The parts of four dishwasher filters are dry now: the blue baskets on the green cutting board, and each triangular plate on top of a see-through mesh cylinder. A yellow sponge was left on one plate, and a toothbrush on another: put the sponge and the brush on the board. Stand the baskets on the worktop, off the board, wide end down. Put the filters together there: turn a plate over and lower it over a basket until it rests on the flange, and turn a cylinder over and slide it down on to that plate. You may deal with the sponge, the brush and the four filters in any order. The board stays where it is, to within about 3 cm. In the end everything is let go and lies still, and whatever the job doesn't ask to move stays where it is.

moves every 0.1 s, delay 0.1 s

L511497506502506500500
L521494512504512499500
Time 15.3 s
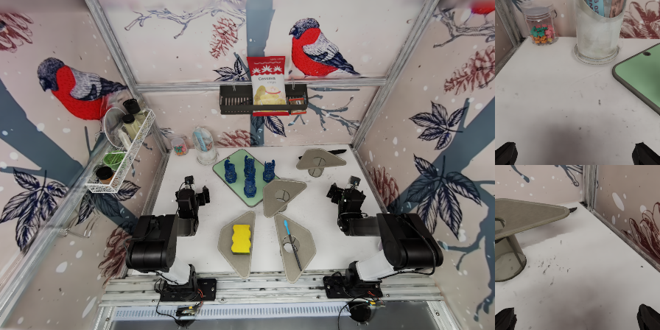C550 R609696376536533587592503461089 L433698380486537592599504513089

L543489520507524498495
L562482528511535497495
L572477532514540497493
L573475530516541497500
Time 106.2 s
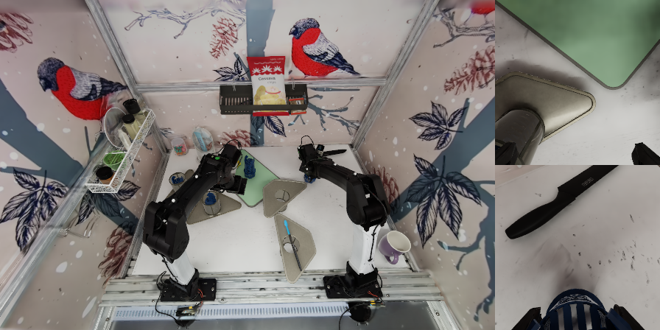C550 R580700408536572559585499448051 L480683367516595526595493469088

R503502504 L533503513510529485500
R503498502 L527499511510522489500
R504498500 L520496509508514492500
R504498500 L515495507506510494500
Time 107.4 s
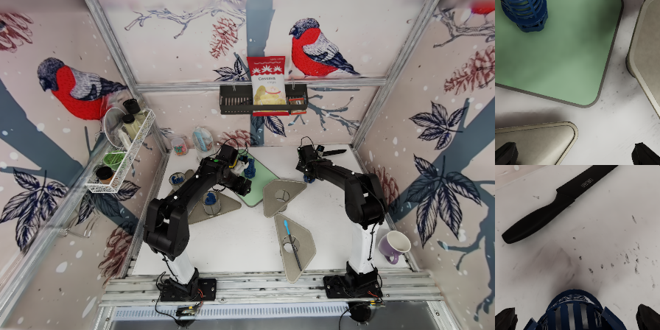C550 R581700409538571560584500446088 L488684371535590527582485444088

hold
hold
R493489492500497500500
R488478486500495500500
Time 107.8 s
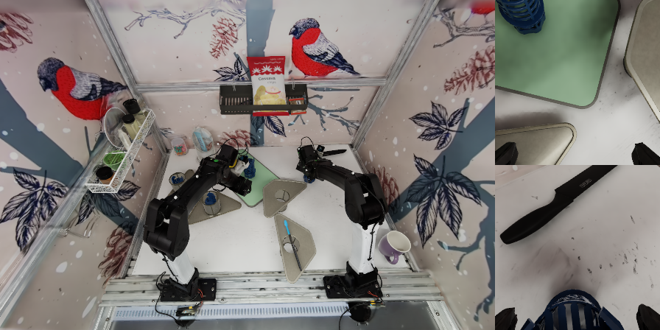C550 R581701408538571559584499446088 L489684371535590527581485444088

R484466476500494500500
R479453470501492501500
R478449469502492501500
R481454471502493501500
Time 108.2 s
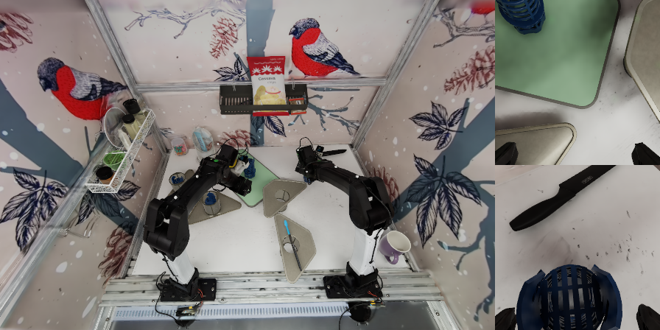C550 R576690401534571562588500452088 L489684371535590527581485444088

R483470479503494506500
R483483485504495512500
R481494491508495527500
R476497498513494541500
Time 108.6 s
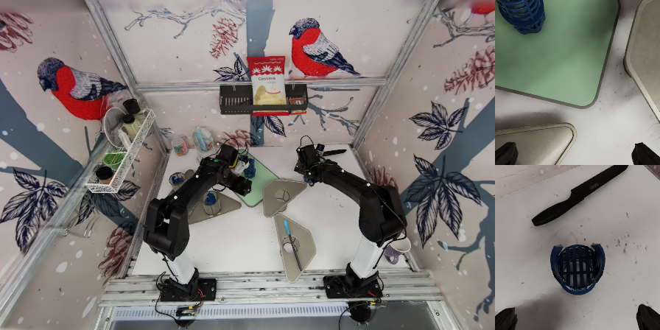C550 R572688396527572564589507455088 L489684371535590527581485444088

R472494499519492555500
R470486502524490564500
R467481497526487564492
R464474494527484561492
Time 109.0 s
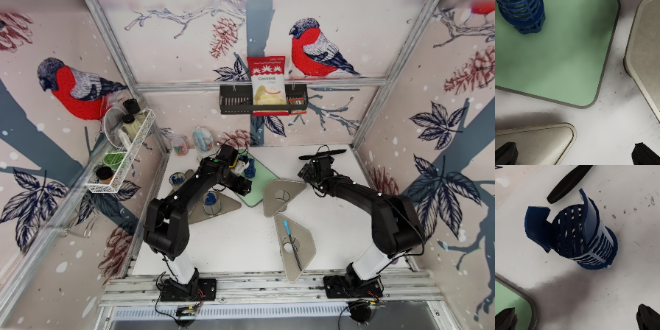C550 R571696390491569572574554458085 L489684371535590527581485444088

R465474488525481555491
R467474483524479551495
R470471476522478544500
R472471470520477539500
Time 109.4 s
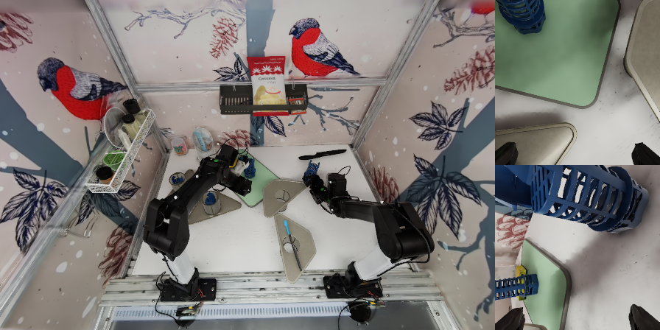C550 R567701382456546577542587473076 L489684371535590527581485444088

R474472468517477532500
R477472467516478528500
R479473470514480522500
R482476472512481517500
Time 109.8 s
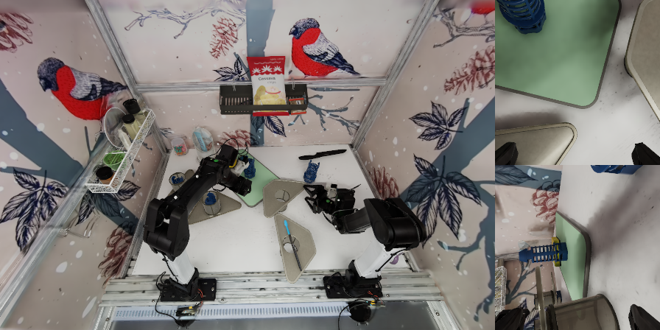C550 R562702372435525572518597482076 L488684371535590527581485444088

R486477480510486511500
R490481486509490507500
R493484492508493504500
R495489495506494503500
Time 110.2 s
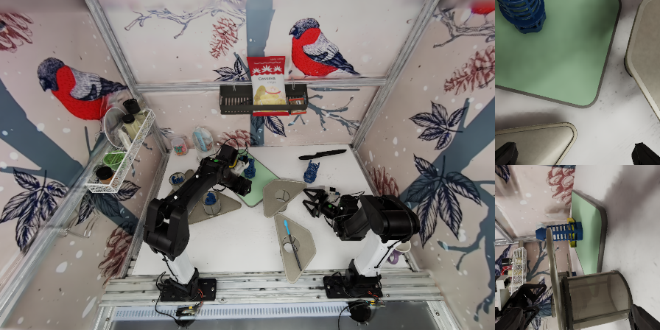C550 R560699368428516568510599488076 L488684371535590527582485444088

R496491496505495502500
R496492497504495501500
R496492497504496501500
R496493497503496500500
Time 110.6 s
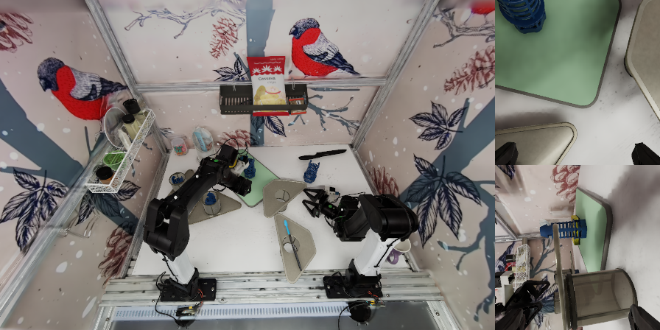C550 R559699367427514567509599489076 L488684371535590527582485444088

R497494498503497500500
R498495498502498500500
R499496500
R500496500
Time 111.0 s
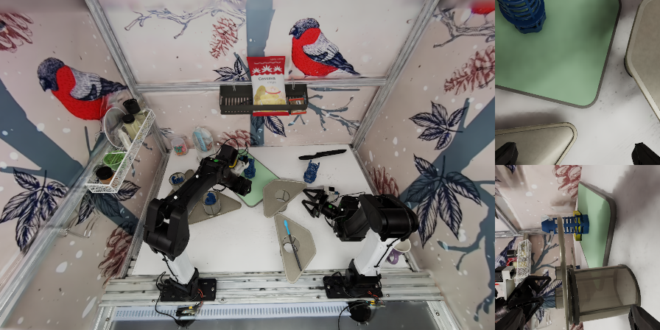C550 R558698367425513565509599491076 L488684371535590527581485444088

R500497501
R501497501
R500497501
R500497501
hold
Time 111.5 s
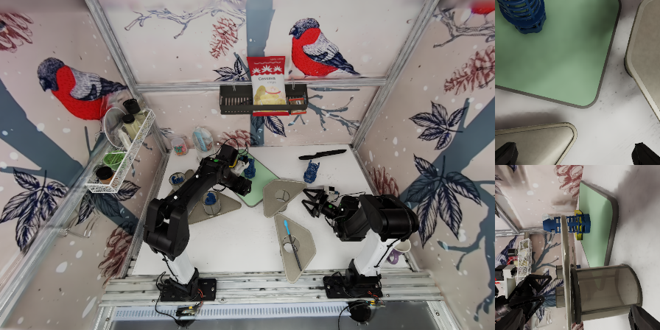C550 R558697367425512565509599492076 L488684371535590527581485444088

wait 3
R493501506500498500500
R486500511499495500500
R478500517499493500500
R472505517496491500500
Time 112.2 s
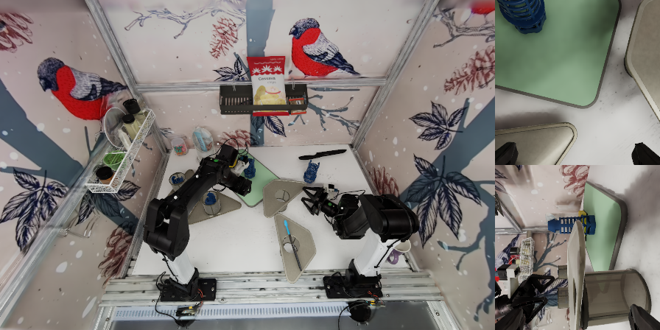C550 R556694370423509563509600497076 L488684371535590527581485444088

R472510516495492499500
R474512516495494499500
R482514509495496499500
R488518502494496500500
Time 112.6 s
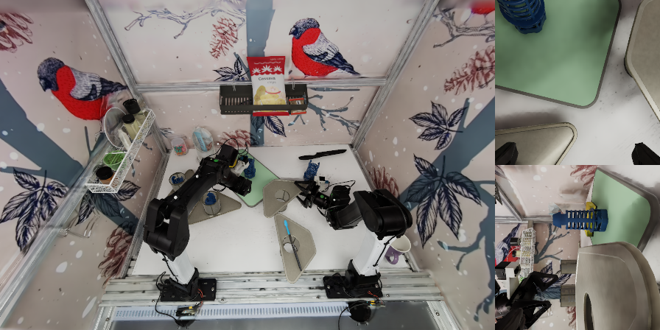C550 R548692375418509557510600499076 L488684371535590527581485444088

R495518499494498500500
R497515499494499500500
R497510500496499500500
R497509500496499500500
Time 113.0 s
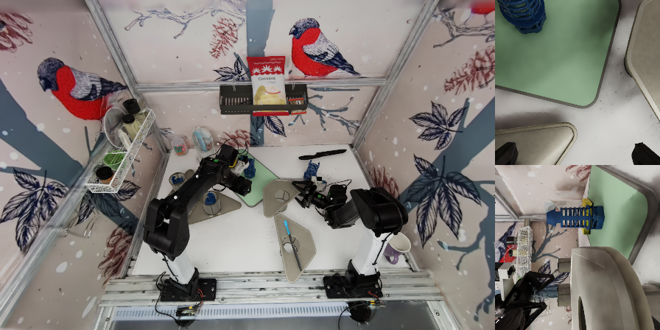C550 R547695375418510556510599496076 L488684371535590527581485444088

R497509500497499500460
R497509500496499500460
R498508500497499500460
R498506499497499500463
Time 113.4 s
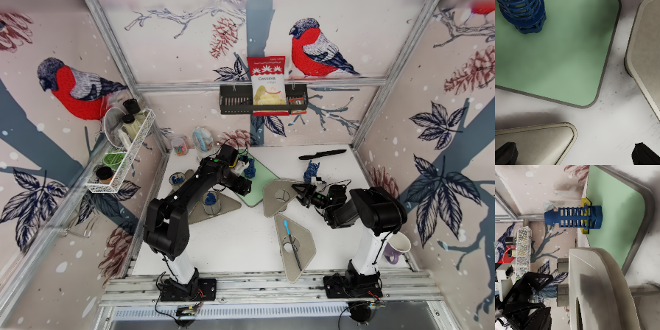C550 R547696375418511556510599495029 L488684371535590527581485444088

R499503499498500500471
R499502499499500500494
hold
hold
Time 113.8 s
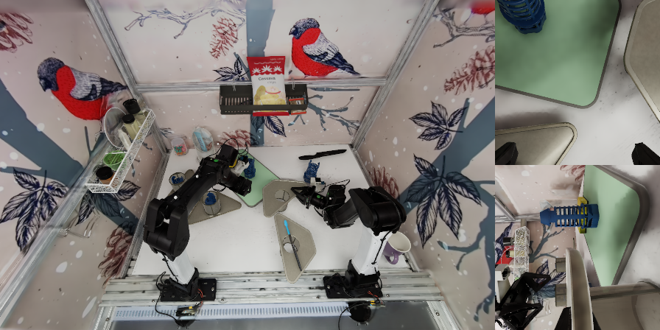C550 R547697375418512555510599493005 L488684371535590527581485444088

hold
R500489500501500500496
R500479499502500500496
R500467499
R500457499503500500496
R506451497508498500496
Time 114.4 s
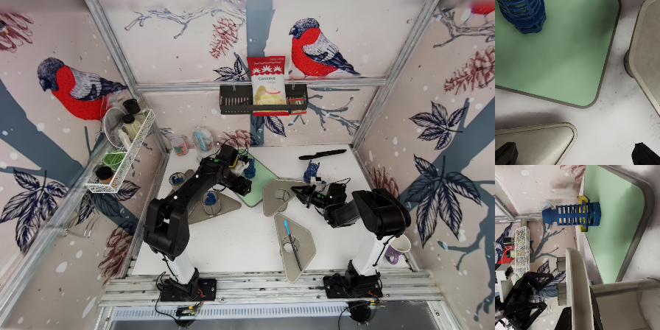C550 R546691374418513555510599493005 L488684371535590527581485444088

R512451495511495499496
R517443492516489498496
R521432490520484498496
R521418493535481492496
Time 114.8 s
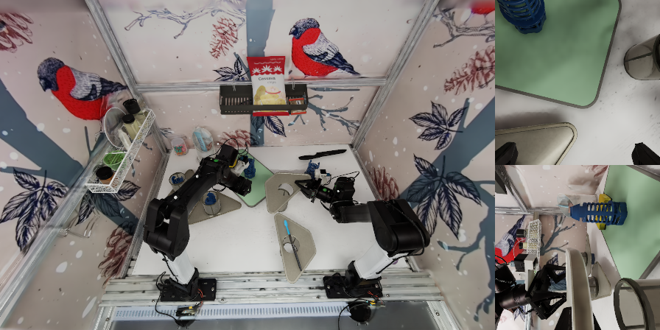C550 R551676374414507551511599505005 L488684371535590527581485444088

R519413493546480486496
R516422493557484479496
R514433492565487475496
R512452495567491475496 L509501502501506498500
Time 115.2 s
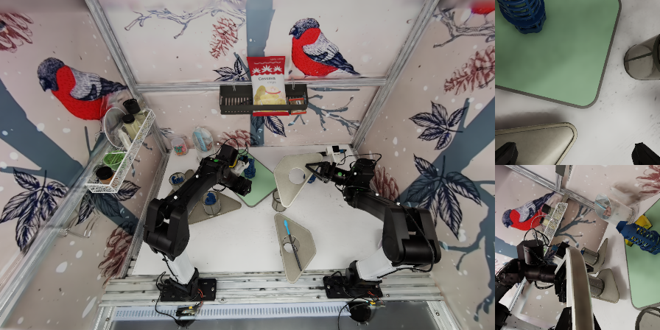C550 R556651376407498538521581554005 L488684371535590527581485444088

R511465500567493475496 L518502503503513497500
R510473502568495476496 L534506502506528494500
R510477505569496476496 L546508500509540491500
R510485507569497478496 L560510498513552487500
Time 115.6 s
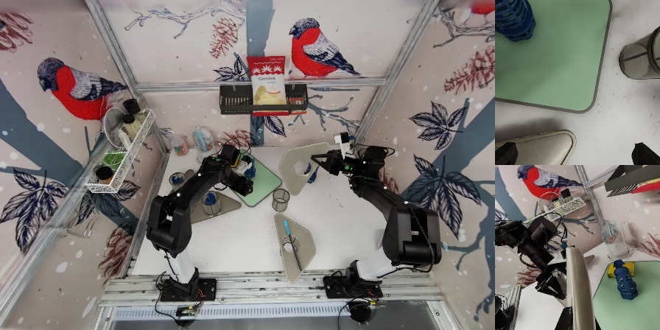C550 R558640377404498529528524593005 L494687372541588522571485431088

R509489508568497479496 L568511497517558484500
R509498510571498479496 L566510496519555482500
R509502512575498479496 L562508494519551482500
R512509514576500479496 L551505493517541483500
